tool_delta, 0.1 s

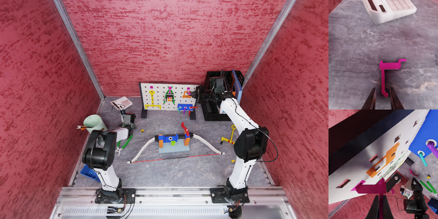R 175 606 624, -68 49 55, -3 73 -69, 5. L -256 834 542, -30 69 66, 91 1 41, 23. Camera 879, 1 77 63, 100 -2 0

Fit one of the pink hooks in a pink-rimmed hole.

R500485499516500485495 L500500500
